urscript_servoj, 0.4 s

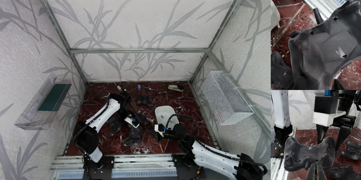R joints 48 51 15 30 -31 -6, 138 -18 212, 18 98 -8, 98 -18 4, 2. L joints -30 97 84 -84 32 104, 196 86 175, -35 -40 -85, -73 68 -2, 52. Camera -82 64 912, 62 -2 -79, -2 -100 0
servoj([0.8303, 0.8978, 0.2611, 0.5254, -0.5490, -0.1033]) # right
rq_move(250) # right
servoj([-0.5186, 1.6942, 1.4710, -1.4636, 0.5525, 1.8200]) # left
rq_move(113) # left

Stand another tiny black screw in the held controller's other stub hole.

servoj([0.8973, 1.0422, 0.2974, 0.7047, -0.4591, -0.0948]) # right
rq_move(255) # right
rq_move(224) # left
